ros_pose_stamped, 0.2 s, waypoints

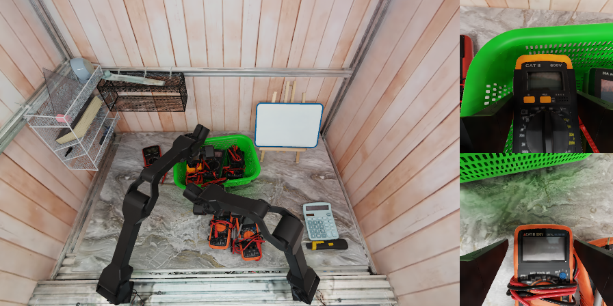R 277 -33 54, 35 -18 -92, -14 -98 13, 86. L 530 101 85, 51 14 -85, 16 -98 -6, 64. Camera -116 -59 907, 63 -1 -78, -1 -100 0
right_pose: {position: {x: 0.2772, y: -0.0332, z: 0.0544}, orientation: {x: 0.979, y: -0.058, z: 0.181, w: 0.079}}
right_gripper: {position: 0.0857}
left_pose: {position: {x: 0.5296, y: 0.1012, z: 0.0852}, orientation: {x: -0.959, y: -0.069, z: -0.270, w: 0.052}}
left_gripper: {position: 0.0638}

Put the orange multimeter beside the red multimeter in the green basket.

right_pose: {position: {x: 0.2759, y: -0.0359, z: 0.0458}, orientation: {x: 0.980, y: -0.057, z: 0.173, w: 0.085}}
right_gripper: {position: 0.0860}
left_pose: {position: {x: 0.5296, y: 0.1006, z: 0.0826}, orientation: {x: -0.960, y: -0.069, z: -0.267, w: 0.052}}
left_gripper: {position: 0.0235}
